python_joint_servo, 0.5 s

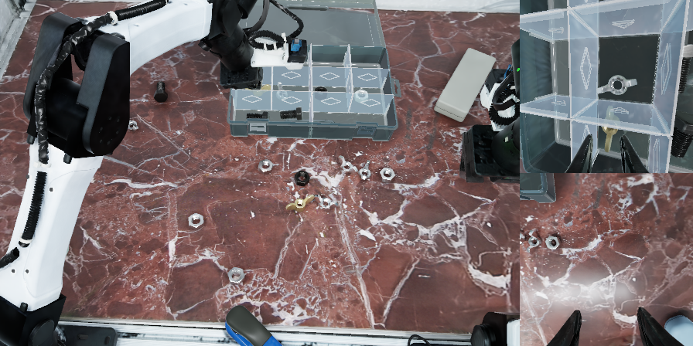R joints 1 69 56 -61 1 1, 247 -303 141, 28 -1 -96, 0 -100 1, 49. L joints -26 138 117 -46 9 62, 489 34 49, 27 -30 -91, -96 -4 -27, 25. Camera -124 -5 708, 53 3 -85, 5 -100 0
right.servo_j([0.025, 1.205, 0.982, -1.058, 0.013, 0.015])
right.gripper.move(0.049)
left.servo_j([-0.452, 2.401, 2.042, -0.807, 0.150, 1.079])
left.gripper.move(0.025)

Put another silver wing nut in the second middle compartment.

right.gripper.move(0.050)
left.servo_j([-0.402, 2.291, 2.114, -1.062, 0.151, 0.810])
left.gripper.move(0.046)
